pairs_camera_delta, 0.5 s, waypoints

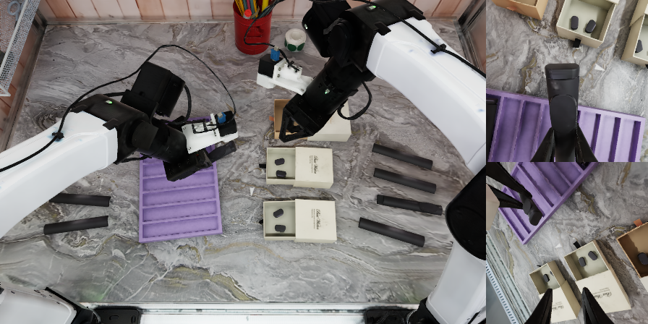R 84 -56 613, -44 50 75, 53 -54 66, 31. L -76 -5 663, 47 22 86, 30 87 -39, 20. Camera 693, -1 -40 -92

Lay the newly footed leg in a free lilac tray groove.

R: position x=+46 y=-30 z=+74 rotation rx=+13.6 ry=+12.4 rz=-28.3 grip=+1 | L: position x=-48 y=-37 z=+47 rotation rx=-5.5 ry=-15.0 rz=+14.8 grip=-20
